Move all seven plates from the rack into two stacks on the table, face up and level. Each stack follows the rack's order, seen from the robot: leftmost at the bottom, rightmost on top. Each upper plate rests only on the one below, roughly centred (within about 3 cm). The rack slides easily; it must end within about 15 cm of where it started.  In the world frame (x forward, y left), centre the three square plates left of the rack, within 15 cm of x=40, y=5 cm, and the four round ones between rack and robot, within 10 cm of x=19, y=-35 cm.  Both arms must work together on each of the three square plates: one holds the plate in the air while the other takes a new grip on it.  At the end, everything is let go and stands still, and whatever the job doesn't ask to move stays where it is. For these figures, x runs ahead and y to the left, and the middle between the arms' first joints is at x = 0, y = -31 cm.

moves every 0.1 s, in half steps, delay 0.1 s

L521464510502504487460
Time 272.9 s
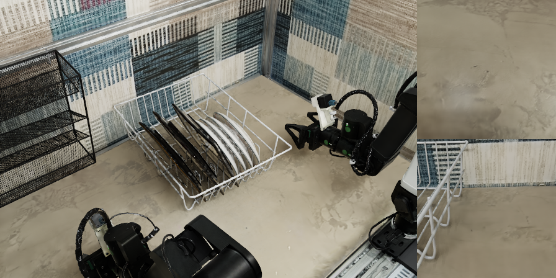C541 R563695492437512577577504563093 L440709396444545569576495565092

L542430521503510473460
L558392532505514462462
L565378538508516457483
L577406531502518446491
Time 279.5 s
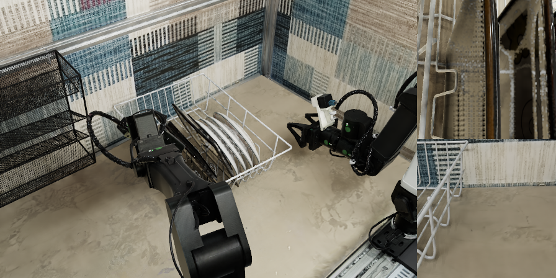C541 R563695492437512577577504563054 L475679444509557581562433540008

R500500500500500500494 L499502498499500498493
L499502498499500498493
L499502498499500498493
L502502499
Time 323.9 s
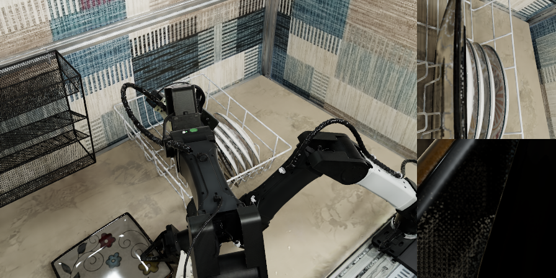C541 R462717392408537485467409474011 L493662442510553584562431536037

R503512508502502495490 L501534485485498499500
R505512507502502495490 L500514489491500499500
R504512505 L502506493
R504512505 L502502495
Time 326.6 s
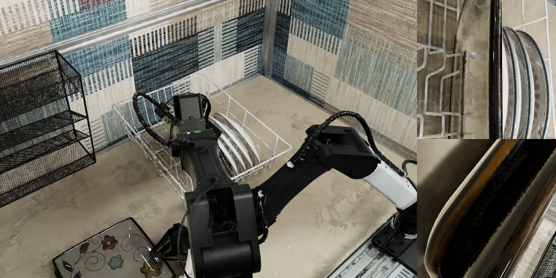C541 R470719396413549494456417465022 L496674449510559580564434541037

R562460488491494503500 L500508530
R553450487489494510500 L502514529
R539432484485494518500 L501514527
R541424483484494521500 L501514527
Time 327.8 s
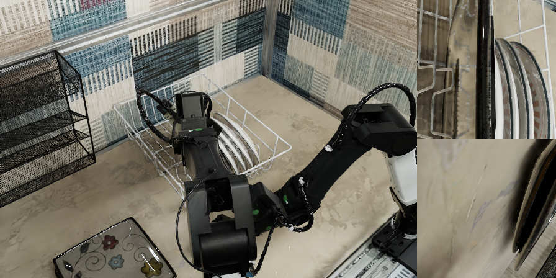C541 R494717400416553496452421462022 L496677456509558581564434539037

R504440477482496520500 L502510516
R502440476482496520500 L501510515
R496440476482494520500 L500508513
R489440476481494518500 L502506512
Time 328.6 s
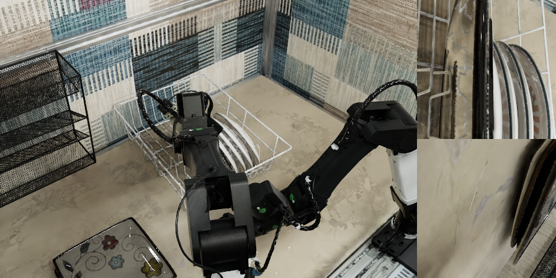C541 R496715400415552495453420463022 L496678458509557581564434539037

R488450479485496516500
R493468481487494511500
R497488486491496505500
R501500491
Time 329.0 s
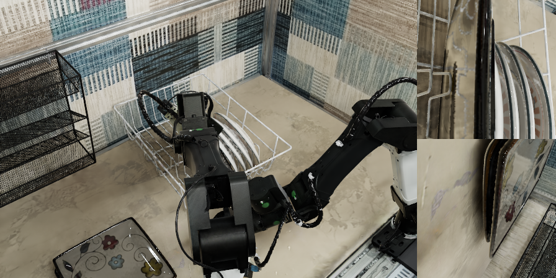C541 R495708398411545491460414468022 L496678458509557582563433540037

R503506497
R502508499
R501508502
R501506502
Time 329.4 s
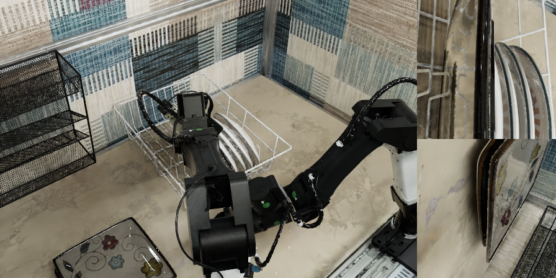C541 R495708397411544490460414469022 L496678458509557582563433540037

R501506502
R501506502
R501506502
R501504502
R501504502
R501504502
R501504502501500497526 L500500500500500500464
R501504502501500497526 L500500500500500500464
R501504502501500497514 L500500500500500500485
R501504502 L500498500500502500494
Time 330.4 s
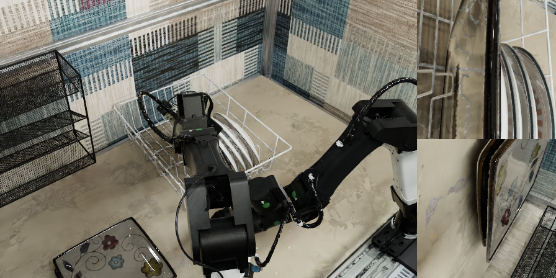C541 R495708397411545490460414469047 L496678458508558581563434541007

R501504502 L503498501500502500494
L503498501501502502494
L499476504506502500494
L493452511515502499494
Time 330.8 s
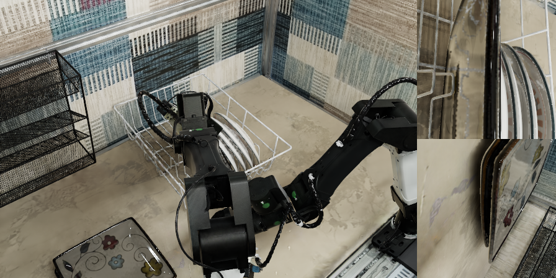C541 R495709397411545490459414469047 L496678458508558581563434541007

L486424507518502496494
L483396506523502494494
L477370500524502491494
L469346496526502490494
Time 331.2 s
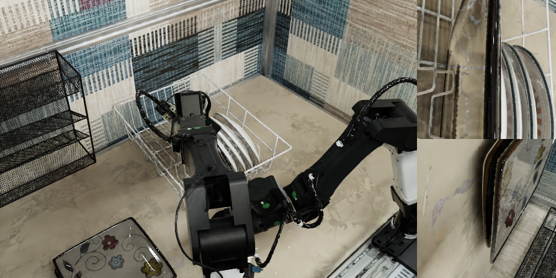C541 R495709397412546490459414469047 L495677457510559580561433542007

L476354498528502494494
L482356498531502497494
R507488506 L482346492527502503494
R507488506 L485352495527502505494
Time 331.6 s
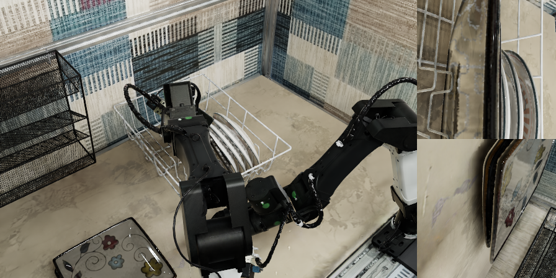C541 R495709397412546490459414469047 L492671455512561578558431544007

R506488504 L484358497530502506494
R514476510496498501500 L480358492528502507494
R523466515 L475344484522504509494
R523468515 L476346486522502509494
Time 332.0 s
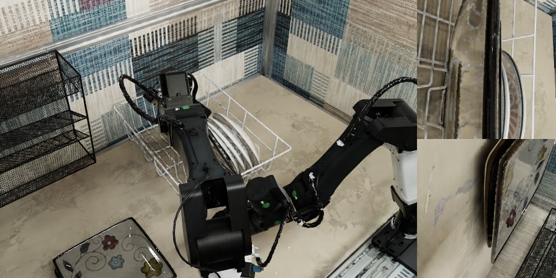C541 R496708398412546490459414469047 L491664454513563577558432545007

R516476509 L476362492527500509494
R520484508495496498500 L487370481528502513494
R528484513494496496500 L501364468525504516494
R535472521494498496500 L504338458529504521494
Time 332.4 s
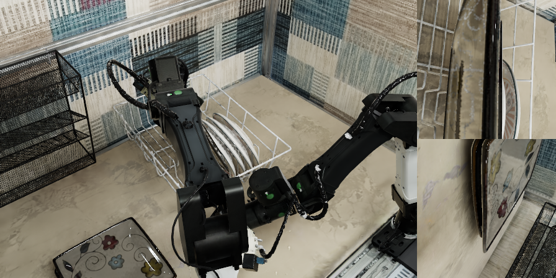C541 R498705400412545489460414470047 L486658451509565576559435548007

R526472514 L504336471535504519494
R518484504 L505350483540504515494
R515502499 L506366487538504512494
R524498508496496495500 L511354466540506522494
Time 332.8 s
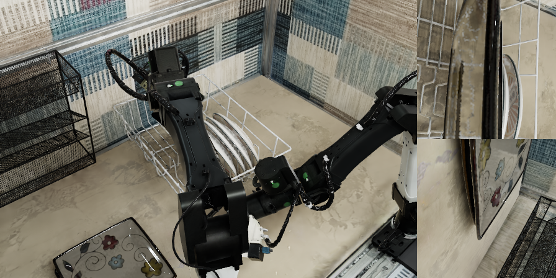C541 R500700402411545488460413471047 L485653448507567574563440549007

R522494509496498495500 L510354469542506521494
R518490508 L509350473543504518494
R521480510496498499500 L514338463548506525494
R519486506496496499500 L512356470542506523494
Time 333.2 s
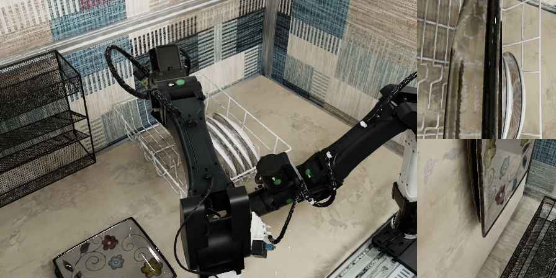C541 R502699403412546488459414471047 L485648444504566575567443547007

R523482511493498498500 L514356463541506525494
R531470516493496498500 L508366452538512533494
R544464522492496496500 L502374442535518545494
R551456528490496495500 L496384436532524552494
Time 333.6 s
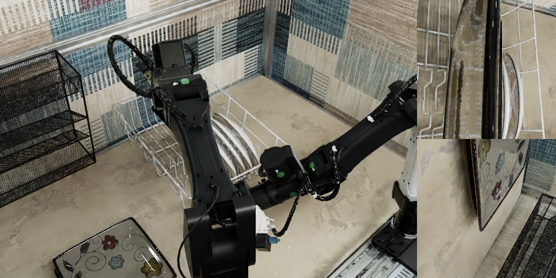C541 R505694406412546486459413473047 L486643438501565576576450542007

R553454528490496495500 L491394435529528555494
R554462525488494491500 L484404440528530558494
R555470522490494489500 L479412442526530559494
R553472523489492487500 L481418443524530559494
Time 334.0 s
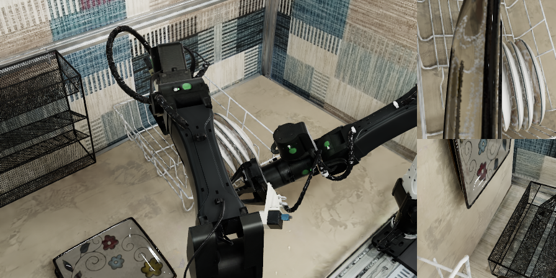C541 R511684413411544485460411477047 L484641429498567575590468531007

R549470523490492489500 L486418445525532561494
R542460521488492490500 L488420449527532563494
R532444518487492494500 L488420449529534562494
R523432517488490496500 L485420454530534564494
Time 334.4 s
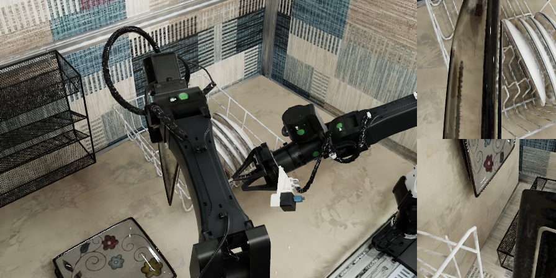C541 R517679418414547482456412481047 L482643421496569572598489516007

R519430517488490496500 L485420459532534563494
R514432514487490494500 L489422464534536564494
R513434512486490492500 L490422467536536564494
R506436511486490492500 L490420474540538564494
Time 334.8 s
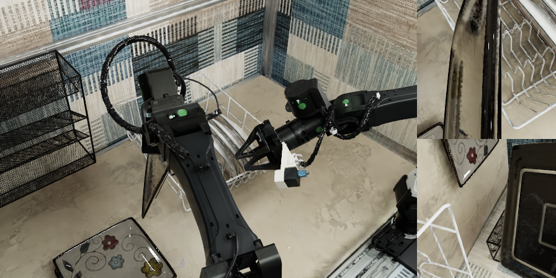C541 R517666423414546479456411484047 L480647412493571570599511500007

R502442510486490490500 L491414482545540565494
R492452507485490488500 L493412488547542566494
R488460507484492487500 L494410489549542565494
R484460508484492487500 L497410492549544565494
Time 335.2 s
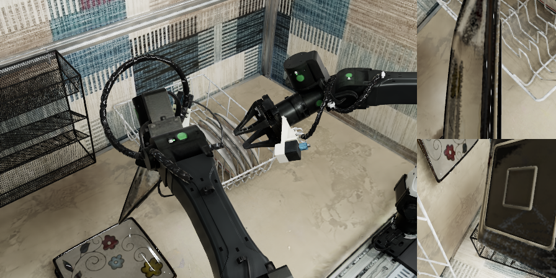C541 R515654427414545475456411487047 L479650405491568572594530483007

R484456508485492488500 L497410492552546566494
R482452509483492489500 L500412494552546566494
R484456508483492489500 L501412496552546566494
R492476501485494488500 L505404507550538556494
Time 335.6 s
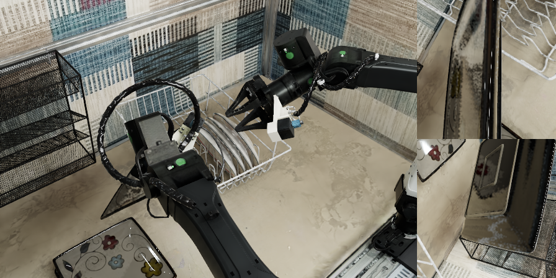C541 R511645429415545472456411490047 L478653400492565576584545470007

R496484499485494488500 L506400511550536554494
R496486499485496488500 L506398511549536552494
R491480503486496490500 L505402507548534551494
R492486503488498490500 L505402507546528545494
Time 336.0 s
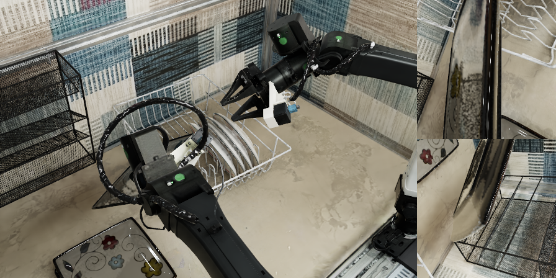C541 R509639431417546469454411492047 L477654398494561579572557461007

R492498495488498490500 L508404510546528543494
R488510491488498491500 L509404512547526540494
R486514490488498491500 L509406512546526539494
R481512490489498493500 L508406510544524539494
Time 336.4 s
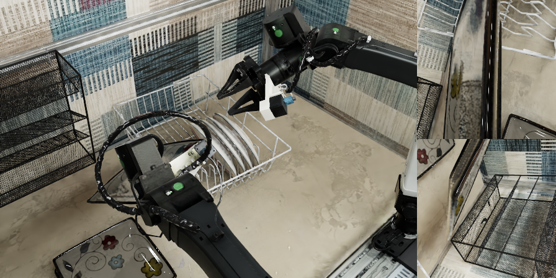C541 R507638432417547469453412494047 L477656396495559581564564457007

R479506490490498495500 L508404510544526539494
R481504488492498495500 L508404510544526539494
R484502487492498496500 L509404512545524537494
R491504488492498496500 L510404516544520533494
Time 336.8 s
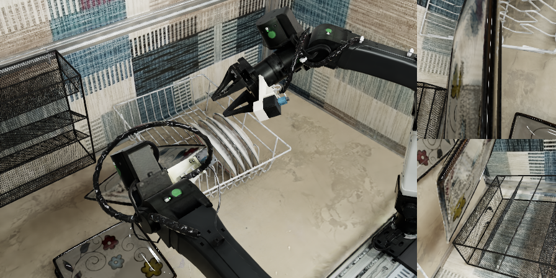C541 R504638431418547468452412494047 L476656394496557582557568455007

R497506491492498496500 L512402517543518529494
R497506492492498496500 L511400517542516527494
R497506492492498496500 L511400517541514525494
R497506492492498496500 L511400517541514525494
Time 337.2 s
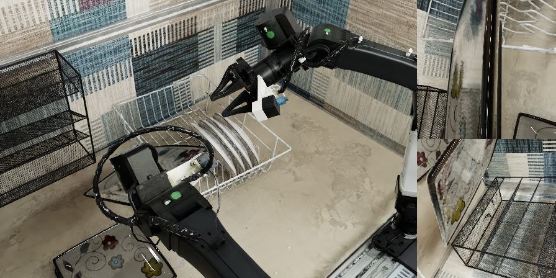C541 R504638431418547467452412495047 L477656394497556583555570455007

R497506492494498496500 L509406518539512524494
R498504494 L503420520533510520494
R499502496 L495440521525508516494
L490456519517504513494
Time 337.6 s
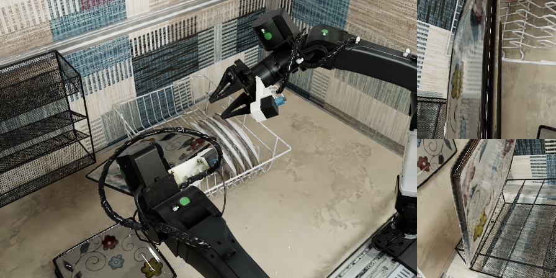C541 R503639431419548466450413497047 L480648395499546589549578460007

L487466516514500510494
L488472513510498509494
L489480510507498506494
L491488505
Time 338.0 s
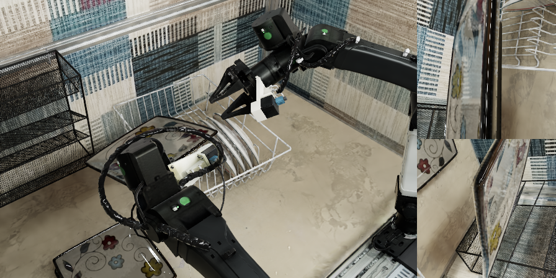C541 R504639430419548465450413497047 L479644396498541591545582464007

L494498502
L496506501
L497506499
L497506499
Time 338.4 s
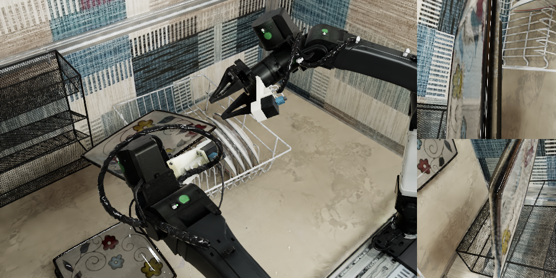C541 R504639430419548465450413497047 L478643397498540592544583465007

L499506498
L499504498
L499504498
L499504498
L499504498
L499504498
L499504498
L501504497
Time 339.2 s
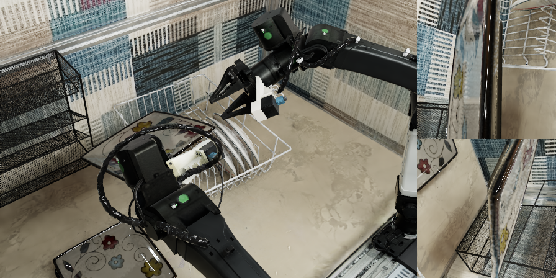C541 R504639430419548465450413497047 L478643397497540592544583465007

L501504497
L501504497
R474510488499504504500 L502504499
R452520479500506506500
R437530474499508509500
R448532491499510504500
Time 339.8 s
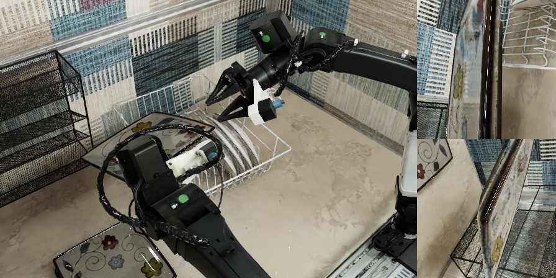C541 R499640425419545464453412496047 L478644397497540591544583465007

R453530504499512503500
R458518507499512504500
R461514504501510504500
R471512502501508504500
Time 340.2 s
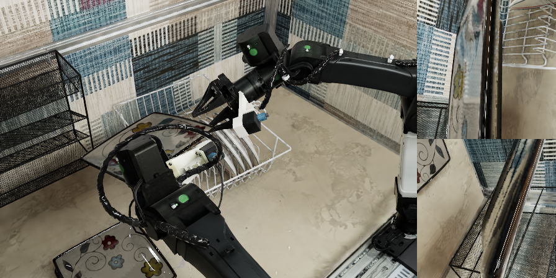C541 R493644424418545466453412497047 L478644397497541591544582465007

R474508503501508502500
R475502507499508504500
R475500507499506504500
R476500504500506506500
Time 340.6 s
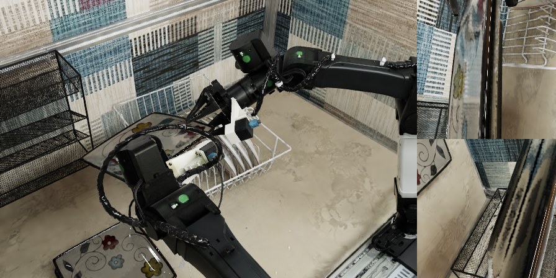C541 R490647423418546466452413498047 L478644397497541591544582465007

R476498504502506506500
R477496502502506506500
R480496503501506504500
R483494506499506504500
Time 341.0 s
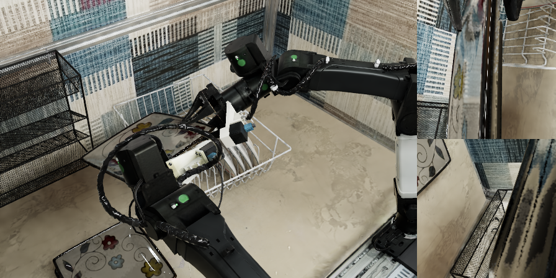C541 R488648422418546466452412497047 L478644397497541591545582465007

R489492510499506504500
R491490510500506506500
R491490510502506506500
R493490509501506504500
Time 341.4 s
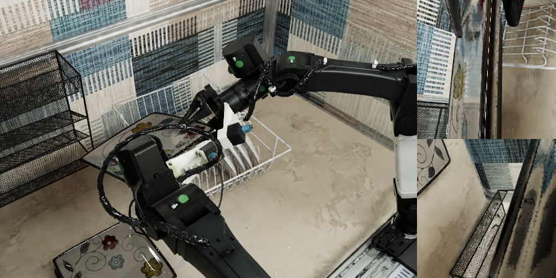C541 R487648422418546466452412498047 L478644397497541591545582465007

R495494508
R496494506
R497496503
hold
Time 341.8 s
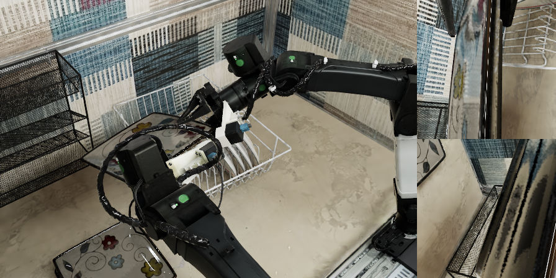C541 R487647423416545468453412498047 L478644397497541591545582465007

hold
hold
hold
R500502500500500500460
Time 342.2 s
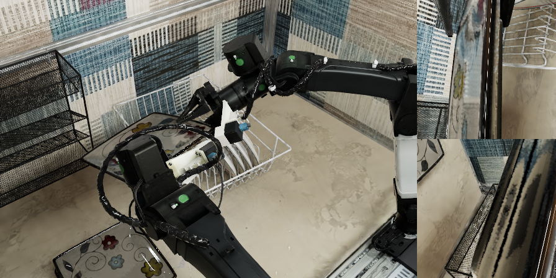C541 R486647423416545469453412498047 L478644397497541591545582465007

R500502500500500500460
R500502500500500500473
R500500500501500502493
R500500500500500500493
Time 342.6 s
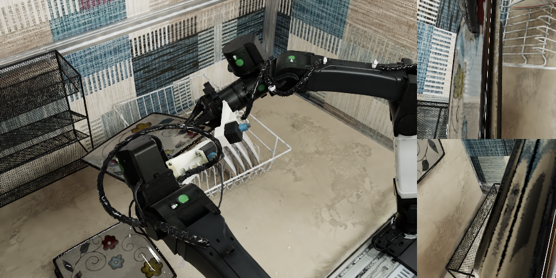C541 R486647423416545469453412499007 L478644397497541591545582465007

R500500500500500500493
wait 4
L499500498500500500522
L499500498500500500522
L502504499499500498517
R501484497503496508493 L500520500493500492500
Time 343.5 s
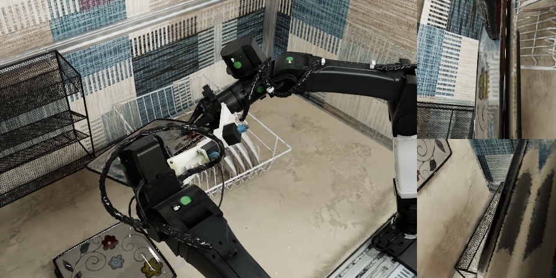C541 R486651424418548470449414502007 L478641397496537593541585468028

R502476495504494511493 L498522501493498492500
R502476495504494511493 L500522500491498493500
R502476495504494511493 L500510472493498492500
R502474495504494511493 L501498444493498492500
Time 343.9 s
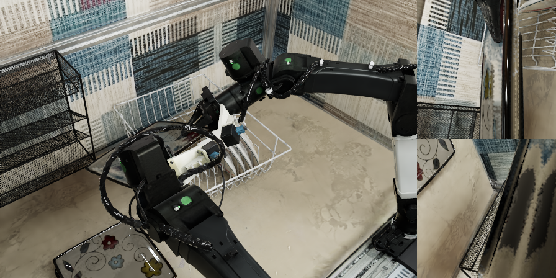C541 R486651424418549470449414501007 L478641396497538593542585467028

R502472495502494512493 L501492444493498494500
R502468495502496510493 L507478455495494485500
R502468495499498509493 L516474473492494471500
R487476475500500513493 L519500487485492454500
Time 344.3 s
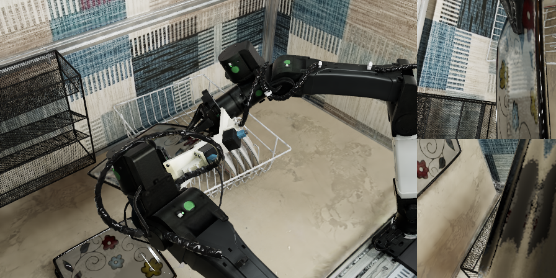C541 R487654424419551469448415497007 L477633390495532594541587473029

R470488453504502516493 L516522498480490446500
R457502435508504516493 L515538505476488441500
R460500449505506515493 L512542504477490449500
R453504458506510517493 L510536503478488453500
